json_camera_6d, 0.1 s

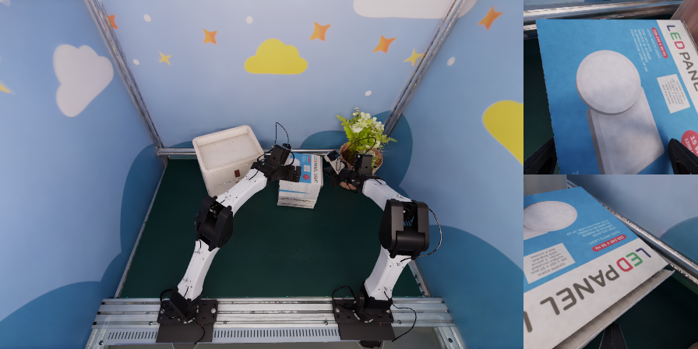R 286 -18 975, -58 -20 79, 70 -61 36, 0. L 122 -10 951, 48 0 88, 87 15 -47, 93. Camera 897, 1 -65 -76
{"right": {"position": [0.286, -0.018, 0.975], "rotation": [-0.408, -0.765, -0.499, 0.702, -0.612, 0.364], "gripper": 0.000}, "left": {"position": [0.122, -0.010, 0.951], "rotation": [0.133, -0.989, -0.071, 0.869, 0.151, -0.472], "gripper": 0.093}}

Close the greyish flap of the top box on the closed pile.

{"right": {"position": [0.273, -0.014, 0.968], "rotation": [-0.393, -0.755, -0.524, 0.664, -0.628, 0.407], "gripper": 0.000}, "left": {"position": [0.129, -0.007, 0.946], "rotation": [0.139, -0.988, -0.066, 0.853, 0.153, -0.499], "gripper": 0.093}}
